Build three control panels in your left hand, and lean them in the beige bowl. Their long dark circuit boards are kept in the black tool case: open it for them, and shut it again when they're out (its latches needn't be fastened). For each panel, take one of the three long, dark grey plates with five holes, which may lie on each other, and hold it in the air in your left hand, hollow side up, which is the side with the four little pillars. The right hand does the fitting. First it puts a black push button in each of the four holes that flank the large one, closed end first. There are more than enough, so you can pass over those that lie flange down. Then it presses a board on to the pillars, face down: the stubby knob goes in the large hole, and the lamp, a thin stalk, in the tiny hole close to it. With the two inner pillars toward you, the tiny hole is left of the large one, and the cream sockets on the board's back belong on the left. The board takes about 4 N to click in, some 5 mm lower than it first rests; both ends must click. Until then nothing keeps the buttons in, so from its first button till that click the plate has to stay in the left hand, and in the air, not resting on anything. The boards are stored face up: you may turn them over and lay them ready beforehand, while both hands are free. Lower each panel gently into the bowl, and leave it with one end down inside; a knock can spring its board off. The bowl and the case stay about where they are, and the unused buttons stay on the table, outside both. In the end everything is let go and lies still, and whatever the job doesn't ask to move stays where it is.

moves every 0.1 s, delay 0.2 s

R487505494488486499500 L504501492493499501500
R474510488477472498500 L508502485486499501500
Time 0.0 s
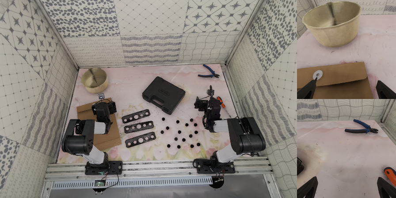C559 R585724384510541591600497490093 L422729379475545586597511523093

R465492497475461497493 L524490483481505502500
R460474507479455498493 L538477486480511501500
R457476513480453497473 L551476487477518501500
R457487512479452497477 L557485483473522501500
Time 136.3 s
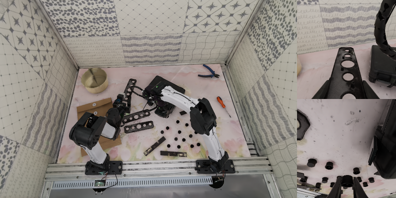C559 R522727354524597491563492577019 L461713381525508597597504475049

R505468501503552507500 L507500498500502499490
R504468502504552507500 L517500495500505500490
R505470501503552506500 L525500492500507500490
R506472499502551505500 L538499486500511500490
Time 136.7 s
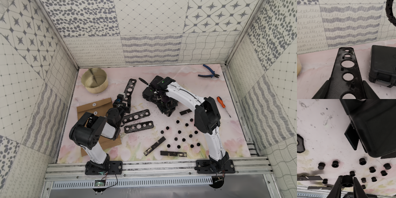C559 R525722355515598484592492538019 L461713381525508596597504475049

R507475499501551505500 L544499483500513500490
R507475500501551505500 L549499477500515500490
R507475502502552506500 L553499473500517500490
R507474504503551506500 L556499468500518500490
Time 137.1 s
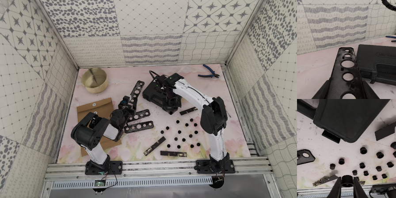C559 R529717355505598481599493490019 L473713377537508593593504463049

R507474504504551506500 L557500464500519500490
R513475505504547506500 L555500459500519500490
R519476505504544506500 L554500457500520500490
R530480508504533506500 L549499455500519500490
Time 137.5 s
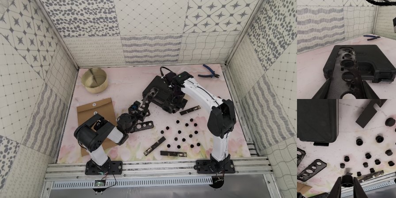C559 R533712354494598483583495445019 L492713366555508583583504445049

R537484510505522506500 L545500455500518500490
R530494509504513505500 L539500456500516500490
R520502506504508504500 L535500458500515500490
R506505502503503503500 L528500464500513500490
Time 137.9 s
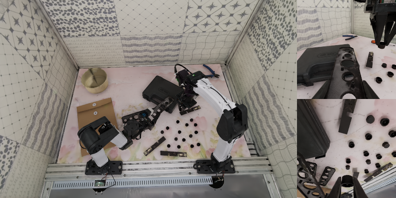C559 R546709356487598488558498419019 L509713350573508568568504426049

R498504499503500503500 L523499469500511500490
R495497502504500503500 L516499478500508500490
R495492503505500503500 L511499484500505500490
R495489504505500503500 L507499491
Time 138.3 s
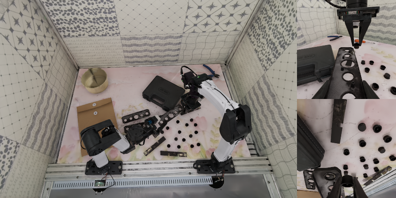C559 R549714355487598486556496417019 L517713340581509559559504419049

R496489503505500503500 L504499495
R496490502504500503500 L503499497
R496490502504500503500 L503499498
R497491502503500503500 L503499498
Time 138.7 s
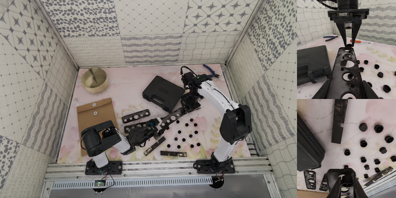C559 R548714355486598487556497417019 L518713338582509556556504417049

R497494502 L502499498
R498497502 L502499498
R499498502
R499498502
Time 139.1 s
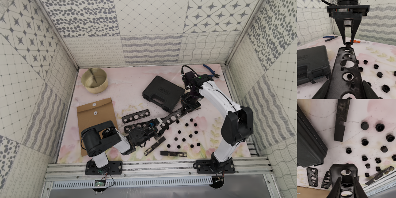C559 R548712355484598490556500417019 L519713337583509556556504417049

R500499502 L501498501
R500499502 L501498501
R500499502 L501497501
R500499502 L501496501
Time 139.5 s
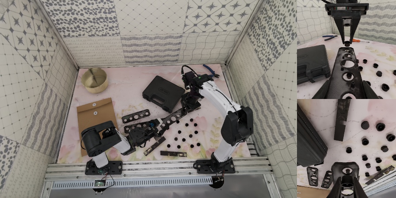C559 R548712355484598490556500417019 L519713337583510556555504417049

L501497501
L501497500
L500498500
hold
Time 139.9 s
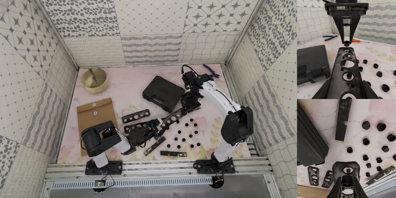C559 R547711355484598490556501417019 L519713337583509556556504417049

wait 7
R500506499498500498500
R501512499495500497500
R500514499494500498500
R499515498494499498500
R499512497495499499500
R500508497496500499500
R500507497496500499500
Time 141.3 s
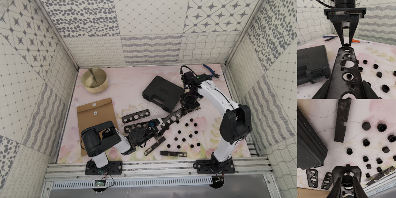C559 R547713356485598488556499417019 L519713337583509556556504417049

R500508497496500499500
R500508497496500499500
R500508497496500499500
R499506496496500500500
R498504495496500501500
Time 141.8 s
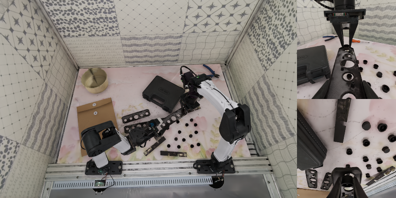C559 R547714356485598487556497417019 L519713337583509556556504417049

R497502495496500502500
R496502494496500502500
R497503495496500502500
R498503495497500501500
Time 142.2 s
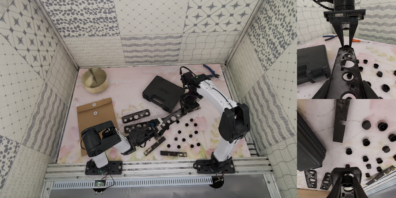C559 R547715355484598485556497417019 L519713337582510556556504417049

R499503496497500500500
R500503497
R500503497
R500503497
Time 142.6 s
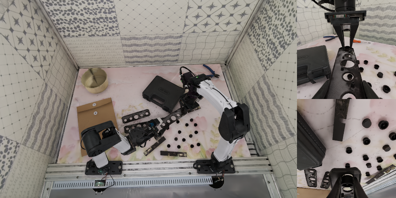C559 R546715355483597485556497417019 L519713337582509556556504417049

R500502497
R500502497
R500502497
R500501497
R500501497
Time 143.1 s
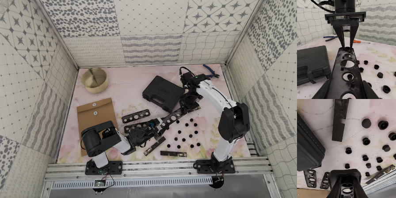C559 R546715355483597484556495417019 L519713337582509556556504417049

R500500498
R500500498
hold
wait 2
R500500500
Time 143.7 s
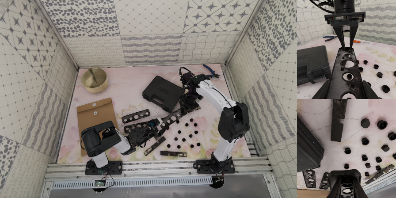C559 R546716355484597483556495417019 L519713337582509556556504417049

R501500500
R501500501500500501514
R501500500500500500508
hold
R501501503
R502501503
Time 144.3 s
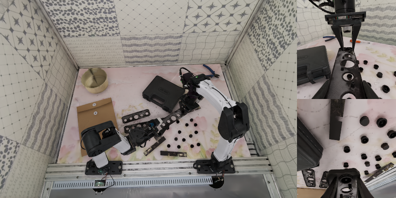C559 R546715354482597481555494417029 L519713337582509556556504417049

R502501503
R502501503
R502501503
R502501503
R502485500506499501500
R503470498511499503500
R505464499510499503500
R507461500508500503500
R505474486503501503500
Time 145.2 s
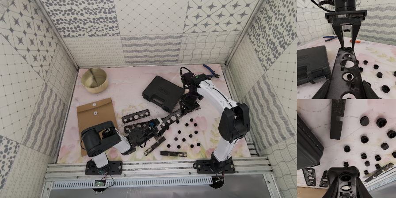C559 R546713354482597484556497417027 L519713337582509556556504417049

R503488470499502502500
R499505454497501503500
R495515448498502504500
R490527453501501507508
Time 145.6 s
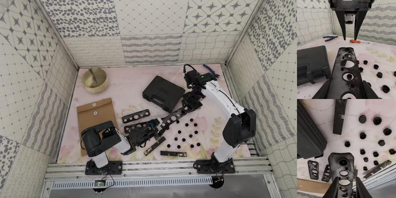C559 R548707351480597488556501417027 L519713337582509556556504417049

R487533462505502509508
R488538470507502510505
R487541473509502511500
R489540479507501509500
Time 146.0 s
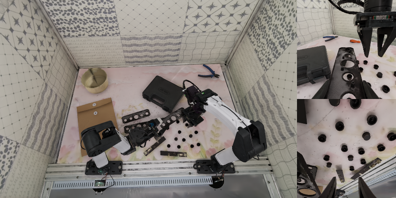C559 R548717333479596484557499418035 L519713337582509556556504417049

R491539483506501508500
R494529490503501505500
R497522492501501503500
R496509498501501503500
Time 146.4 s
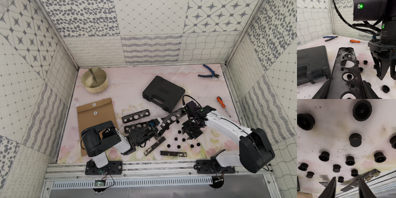C559 R548734321476596485558502419035 L519713337582509556556504417049

R496504499501502503500
R496502499500502503500
R497502497
R498502496
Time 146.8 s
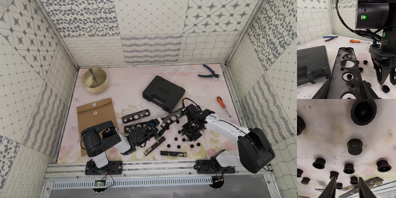C559 R548736322475596487558504419035 L519713337582509556556504417049

R498502496
R498501496
R498499499
R499499500
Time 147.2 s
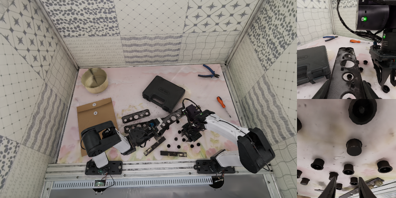C559 R548736321474596486557503418035 L519713337582509556556504417049

R499499500
hold
hold
hold
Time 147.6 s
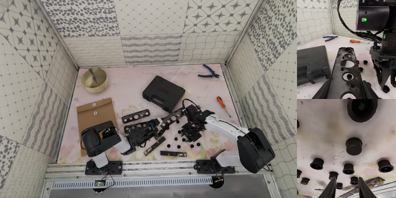C559 R547736321473595486557504418035 L519713337582509556556504417049

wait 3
R501504501499499499500
R501508502498499498500
R501513501496499497500
R501517501494500496500
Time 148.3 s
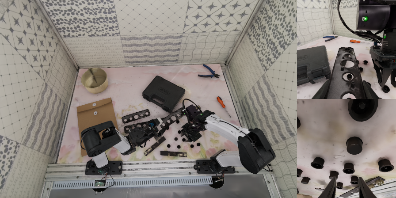C559 R547736321473595486557504418035 L519713337582509556556504417049

R501513501496500496500
R501508501498500498500
R501504501
R501503501
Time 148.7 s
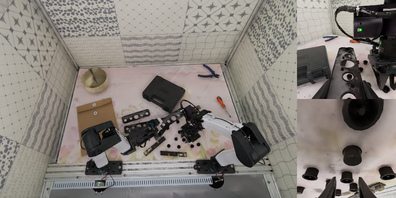C559 R547740321476595481557498418035 L519713337582509556556504417049

R502503500
R502503500
R502504500
R502504500
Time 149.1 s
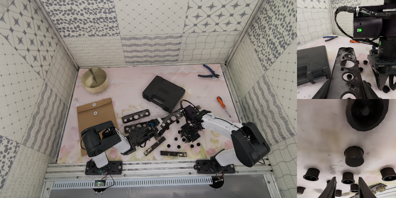C559 R547741321476595482557499418035 L519713337582509556556504417049

R502503500499499498495
R502503500499500499495
R501501500499500499492
R500500501500500500492
R500500500500499500492
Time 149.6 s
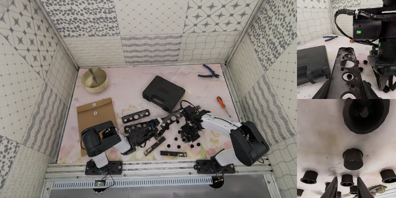C559 R547741321476595481557497418030 L519713337582509556556504417049

R500500501500499500492
R500500501500499500492
R500500501500500500492
R500500500500500500495
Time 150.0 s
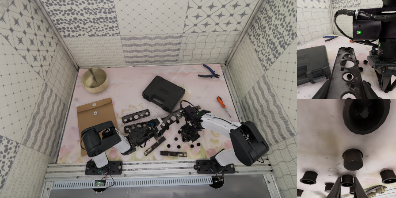C559 R547741320476595481557497418020 L519713337582509556556504417049

R500500500500500500495
R500499500500500500506
hold
R502490497502500501500
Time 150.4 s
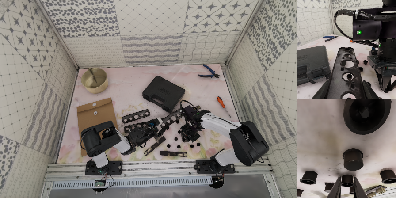C559 R547741320476595481557497418020 L519713337582509556556504417049

R503480494504500502500
R505464494508500504500
R507453494511500505500
R506446506507501499500
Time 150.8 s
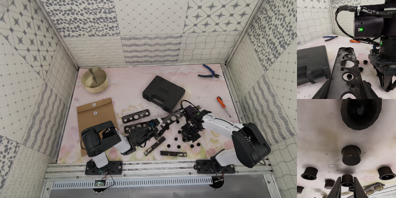C559 R548739320475595483557500418020 L519713337582509556556504417049

R504442517501501493500
R499442531497501489500
R497446536495501488500
R498458538496500490500
